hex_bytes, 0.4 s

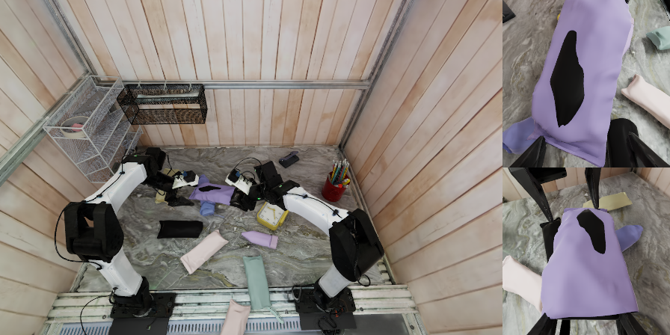R -63 704 436, -80 57 19, 28 7 96, 52. L -222 714 455, 71 70 3, -1 5 -100, 80. Camera 880, 0 77 64, 100 0 0

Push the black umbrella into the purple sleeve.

630A42B781FD84EAE8E2D38FA1F79D82A7B5795293
